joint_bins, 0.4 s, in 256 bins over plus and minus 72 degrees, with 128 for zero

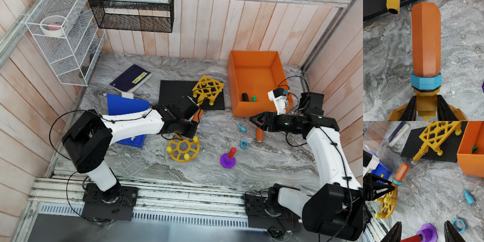R joints -8 64 50 -46 -47 -10, 268 -220 197, 45 68 -58, 40 -73 -55, 50. L joints -47 92 58 -27 -2 -26, 265 21 93, 37 -34 -86, -40 -90 18, 22. Camera -186 33 894, 52 3 -85, 7 -100 1

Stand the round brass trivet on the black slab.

132 155 152 93 112 128 173 131 118 102 168 137 176 0
